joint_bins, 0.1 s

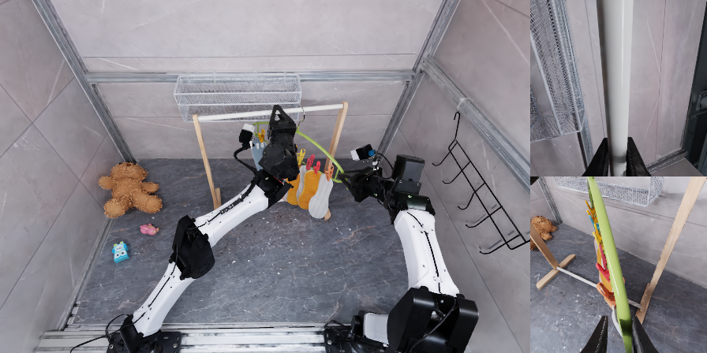R joints -13 75 66 -25 -44 -24, 383 -280 306, 75 54 -39, 58 -82 -2, 22. L joints -50 141 139 36 -53 -61, 499 -76 454, 93 13 34, -34 -6 94, 13. Camera -130 -33 895, 66 -1 -75, -2 -100 0

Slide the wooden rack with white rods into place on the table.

135 121 122 130 136 134 60 129 120 115 131 132 125 0
